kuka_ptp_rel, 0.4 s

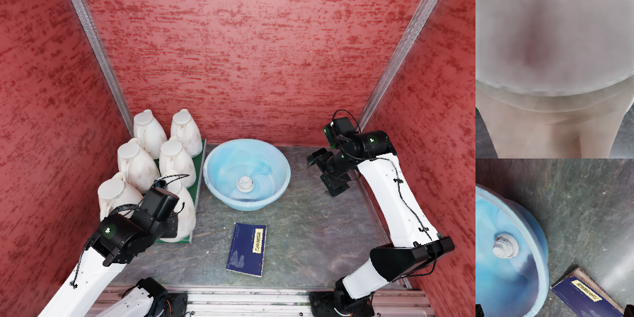R joints 14 92 113 -92 0 77, 304 -223 300, 32 8 -95, -83 -46 -31, 89. L joints -32 49 67 -77 -21 -27, 183 258 253, 59 5 -80, 2 -100 -5, 24. Camera -125 66 867, 67 -3 -74, -2 -100 3

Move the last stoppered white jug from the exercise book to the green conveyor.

R: GRIP(89.8)
L: PTP_REL {A1 14.19, A2 0.57, A3 -0.95, A4 1.99, A5 8.64, A6 10.29}
L: GRIP(0.0)
